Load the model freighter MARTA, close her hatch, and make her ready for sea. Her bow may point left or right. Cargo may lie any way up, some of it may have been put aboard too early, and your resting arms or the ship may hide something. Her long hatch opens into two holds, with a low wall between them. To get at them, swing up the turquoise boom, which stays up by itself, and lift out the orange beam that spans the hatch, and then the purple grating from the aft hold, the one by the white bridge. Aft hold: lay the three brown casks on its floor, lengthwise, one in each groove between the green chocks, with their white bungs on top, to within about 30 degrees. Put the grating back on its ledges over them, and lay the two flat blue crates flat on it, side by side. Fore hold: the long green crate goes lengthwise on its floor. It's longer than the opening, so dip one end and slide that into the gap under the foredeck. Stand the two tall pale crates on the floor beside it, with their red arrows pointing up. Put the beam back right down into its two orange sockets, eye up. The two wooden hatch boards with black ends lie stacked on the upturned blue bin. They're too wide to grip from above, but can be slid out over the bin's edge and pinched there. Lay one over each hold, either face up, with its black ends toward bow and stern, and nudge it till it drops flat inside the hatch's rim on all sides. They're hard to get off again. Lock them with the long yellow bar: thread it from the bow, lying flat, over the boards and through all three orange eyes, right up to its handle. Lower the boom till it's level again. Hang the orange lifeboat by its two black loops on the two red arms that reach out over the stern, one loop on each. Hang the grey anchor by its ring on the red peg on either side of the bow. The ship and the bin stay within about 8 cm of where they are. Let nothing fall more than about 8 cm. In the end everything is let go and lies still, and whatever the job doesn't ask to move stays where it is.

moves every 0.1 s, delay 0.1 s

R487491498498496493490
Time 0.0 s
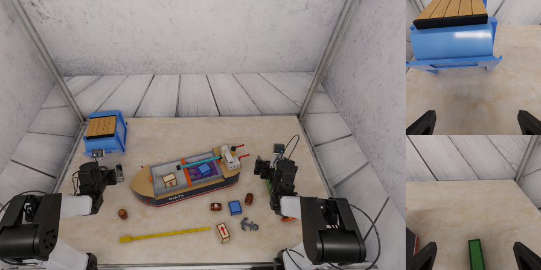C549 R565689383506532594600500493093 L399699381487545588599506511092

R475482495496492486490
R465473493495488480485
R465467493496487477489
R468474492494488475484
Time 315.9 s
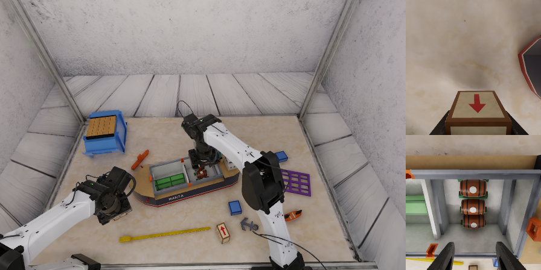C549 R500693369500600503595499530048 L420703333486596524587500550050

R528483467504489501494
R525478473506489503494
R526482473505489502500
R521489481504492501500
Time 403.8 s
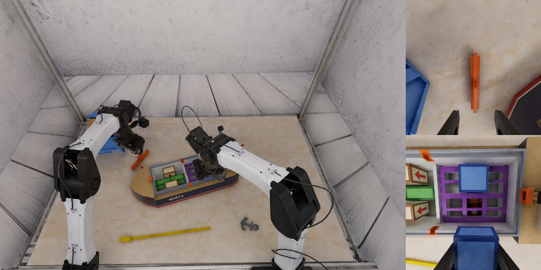C549 R500687365491596528596501528042 L427696397509598516587500451039

R493510512
R494509511
R494510511
R495510511
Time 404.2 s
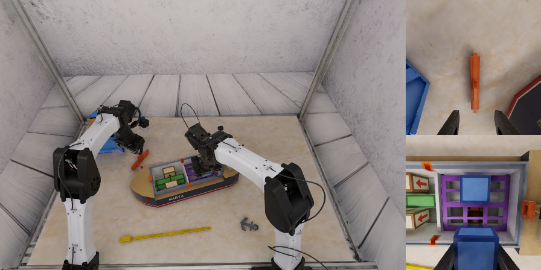C549 R498688368490595528596501529042 L427696397509598516587500451039

R495511510
R496510507
R497510504
R498509502
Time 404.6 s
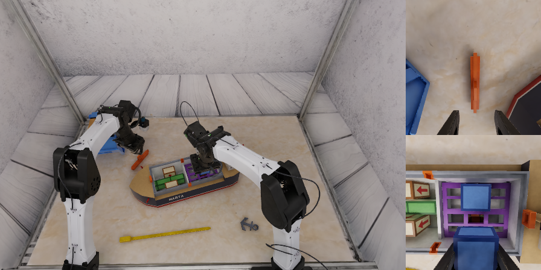C549 R497688370490595528596501529042 L427696397509598516587500451039

R499509502
R499509502
R499510502
R499509501
R499505500
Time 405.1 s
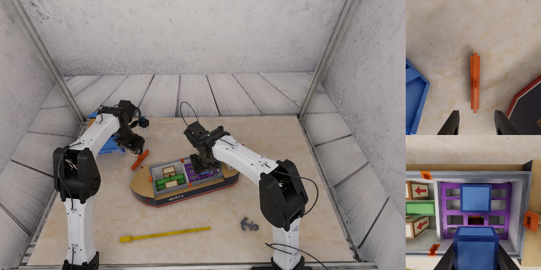C549 R497690370491596527596501529042 L427696397509598516587500451039

hold
hold
hold
R498504503502499500490
R497509504502499501490
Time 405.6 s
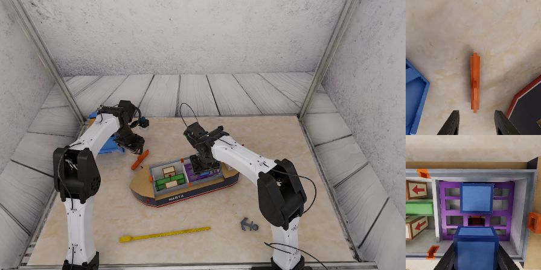C549 R497690370490596526596501530042 L427696397509598516587500451039

R498514503
R501520501
R502523498
R502522499
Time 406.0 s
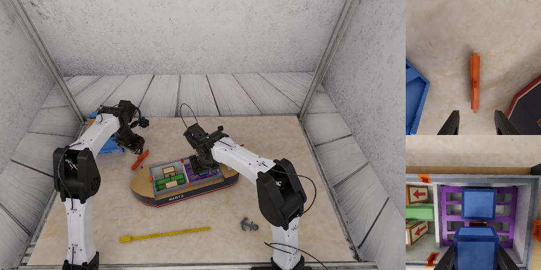C549 R496693372489595528595502530042 L427696397509598516587500451039

R502519498
R502517498499500498490
R502516498
R503517497
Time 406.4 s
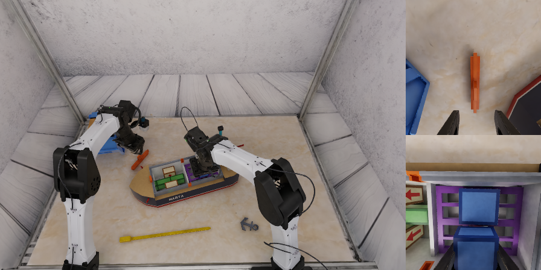C549 R496696372489595529595502530042 L427696397509598516587500451039

R503516496
R504515496
R503514497
R503513497
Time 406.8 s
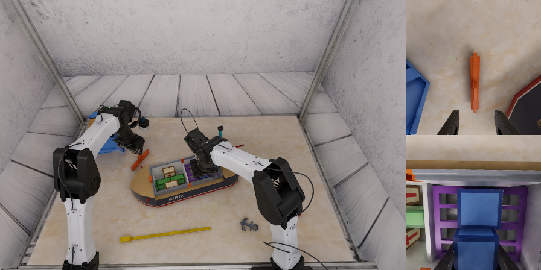C549 R496699372489595528595502530041 L427696397509598516587500451039

R503512496
R504510496498501498490
R504509496498501498490
R504509496498501498490
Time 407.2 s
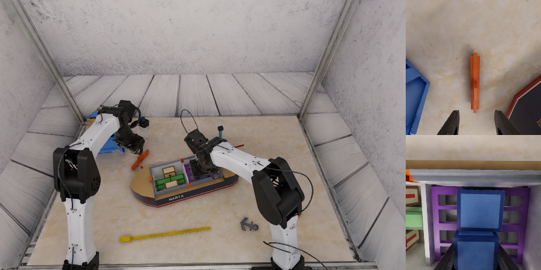C549 R496699372489595529595502530041 L427696397509598516587500451039

R504509496498501498490
R504508496
R503506497
R502502499
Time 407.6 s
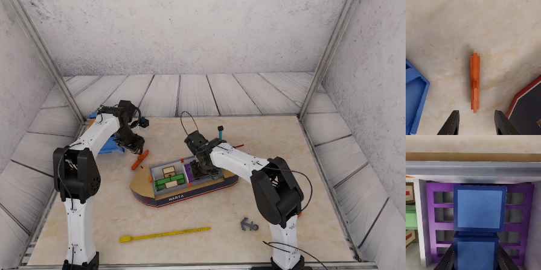C549 R497701371490596527595501530041 L427696397509598516587500451039

hold
hold
R501500500500500499521
R501500500500500499521
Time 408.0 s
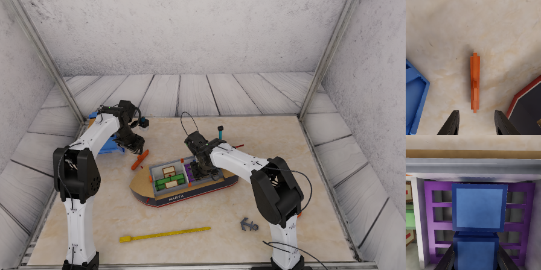C549 R497701371490596527595501530046 L427696397509598516587500451039

R501500500500500499515
hold
hold
hold
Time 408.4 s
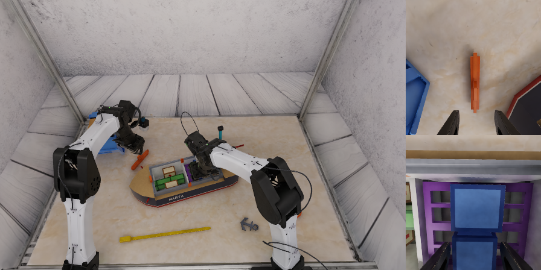C549 R497701371491596527595501530061 L427696397509598516587500451039

R500496499 L500512503501500500500
R500492498 L500521505
R500490499 L500523505
R499484500 L501524505
R497478502 L501524505
R497474503 L501524503
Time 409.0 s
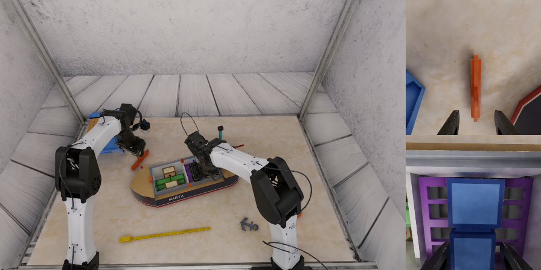C549 R498701370492596526595500530061 L427702398509598515587500451039

R497476503 L501521502
R498478501 L501517503
R498478501 L501513503500500500500
R498477502 L501511502
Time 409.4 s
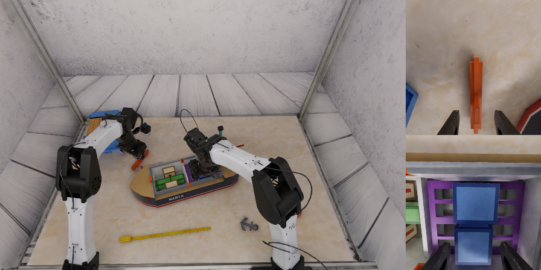C549 R498697371492596525595500530061 L427706398509598516587500451039

R497476502503500502500 L501512501
R497477502503500502500 L501510501
R498478502503500503500 L501510501
R498480502503500503500 L501510500
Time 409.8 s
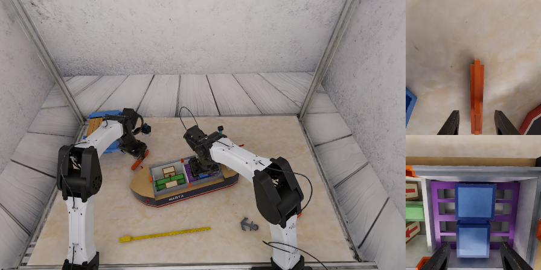C549 R497695371493596525595499530061 L427707398509598516587500451039

R497482501503500503500 L501510499
R497482502503500503500 L501509499
R496482503503500503500 L501508499
R496482503503500503500 L501507499
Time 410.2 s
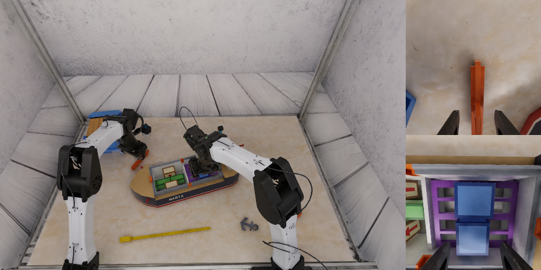C549 R498695371493597525595499530061 L427708398509598515587500451039

R496483503503500503500 L501504499
R497486502503500503500
R498489500502500502500
R499492500
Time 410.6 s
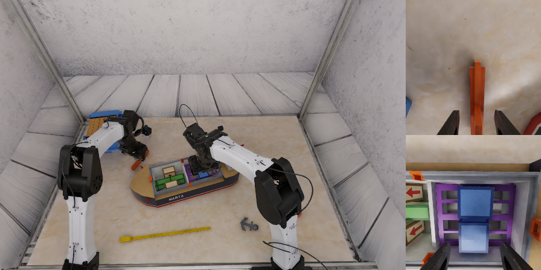C549 R497692371492596527596500529061 L427710398509598515587500451039

R499495500
hold
hold
hold
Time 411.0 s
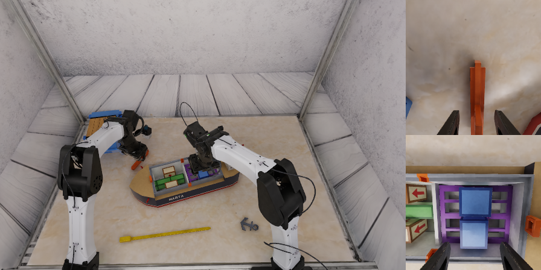C549 R497690372491596528596501529061 L427710398509598515587500451039

L500499500500500500461
L500499500500500500461
L500499500500500500484
L500500500500500500496
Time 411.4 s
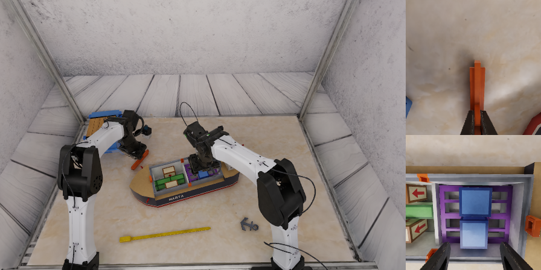C549 R497690372491596528596501529061 L427710398509598515587500451006

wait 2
L500495499
L500490499
L500481499
L500472500
L500472502
L500477502
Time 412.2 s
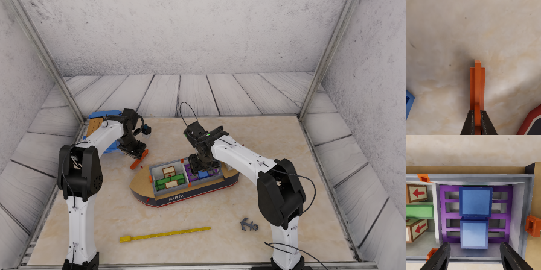C549 R497690371491596527596501529061 L427706398508599515587500451006

L500485500
L500488499
L500488501
L500488502
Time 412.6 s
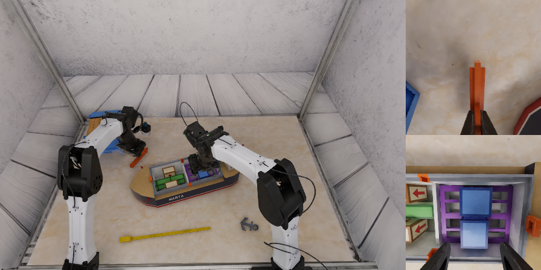C549 R497690372491596527596501529061 L427705398508599514587500451005

L500488502
L500489503
L500490502
L501491502
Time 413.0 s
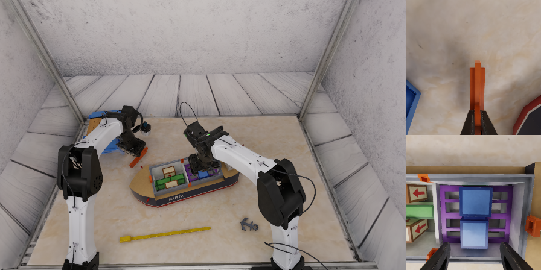C549 R497690372491596527596501529061 L427704398508599514587500451005

L501493501
L500494501
L500495501
L500497501
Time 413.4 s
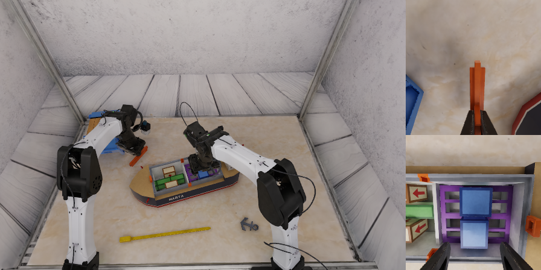C549 R497690372491596527596501529061 L427702398508598515587500451005

hold
hold
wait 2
R505492489503497506500
R509484478506495511500
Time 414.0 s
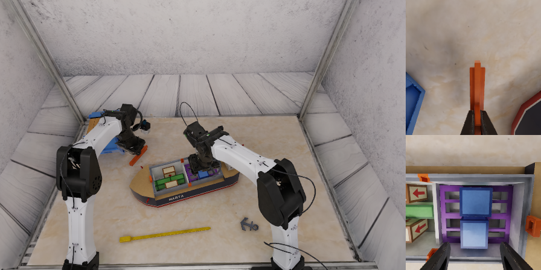C549 R497690371490596527595501530061 L427702398508598516587500451005

R512479472507494513500
R510473478510493515493 L507488495499497501496
R507476486512492515493 L513476491498493501496
R508483485511492514495 L518465488498490501496
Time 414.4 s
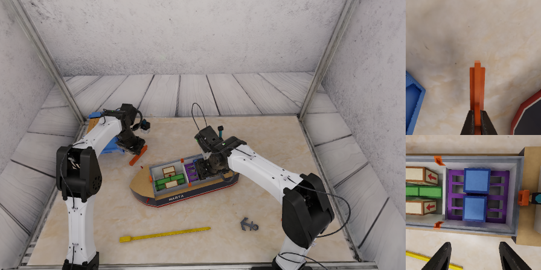C549 R502682361476591534593512535055 L427699398507599515589500454005

R504490490508493510500 L517471488498492501496
R503487496509492510495 L518472484497490501496
R504486501511492510500 L518473481496487502496
R509485500512491511500 L521470480496484502496
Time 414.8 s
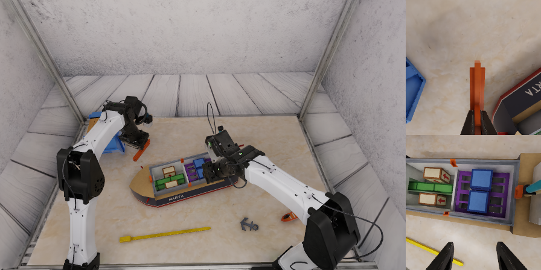C549 R505678358465585539590518541050 L434689396507598516592500461005

R505487500511492508500 L516479483496488502496
R504483502513491509500 L520484482497485502496
R504483503514490509500 L522490479496482503496
R508485503515491508500 L526489479498480503496
